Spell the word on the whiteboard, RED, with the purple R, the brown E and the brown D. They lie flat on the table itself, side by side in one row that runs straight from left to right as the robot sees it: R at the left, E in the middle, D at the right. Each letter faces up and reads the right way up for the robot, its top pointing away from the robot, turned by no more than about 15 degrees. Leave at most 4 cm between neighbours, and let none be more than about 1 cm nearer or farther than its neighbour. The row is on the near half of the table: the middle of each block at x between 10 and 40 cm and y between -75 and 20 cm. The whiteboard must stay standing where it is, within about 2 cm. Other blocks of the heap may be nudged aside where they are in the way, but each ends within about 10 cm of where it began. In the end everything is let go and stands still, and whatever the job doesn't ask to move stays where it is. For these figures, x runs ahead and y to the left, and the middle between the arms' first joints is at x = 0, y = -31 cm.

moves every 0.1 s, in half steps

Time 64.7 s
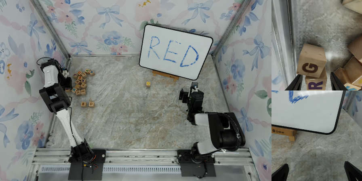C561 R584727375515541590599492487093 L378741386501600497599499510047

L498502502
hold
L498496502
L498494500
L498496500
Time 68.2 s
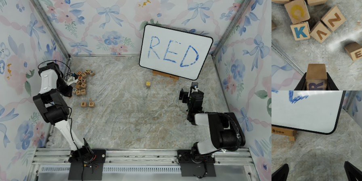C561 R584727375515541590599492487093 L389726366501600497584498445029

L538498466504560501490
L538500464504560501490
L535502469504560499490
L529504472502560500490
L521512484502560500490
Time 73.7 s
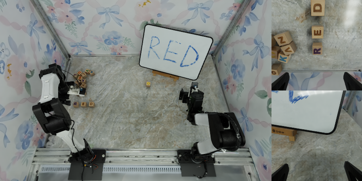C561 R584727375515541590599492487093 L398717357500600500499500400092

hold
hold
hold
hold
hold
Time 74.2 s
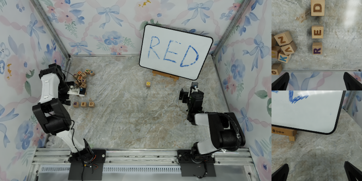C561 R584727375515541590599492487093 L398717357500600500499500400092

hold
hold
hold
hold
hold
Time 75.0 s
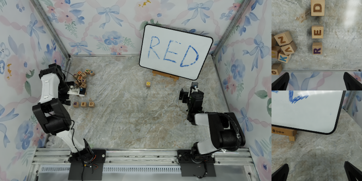C561 R584727375515541590599492487093 L398717357500600500499500400092

done
